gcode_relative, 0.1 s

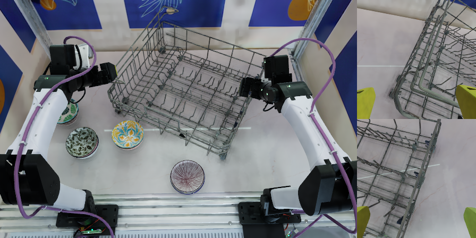R 361 -285 223, 64 -4 -77, -16 -98 -8, 93. L 412 252 265, 72 -28 -64, -8 -94 33, 81. Camera -179 -4 938, 52 0 -86, -2 -100 -1

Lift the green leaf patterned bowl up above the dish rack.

T2 G91 G1 X-7.5 Y13.5 Z-1.4 A-1.7 B1.7 C3.4 S66.2
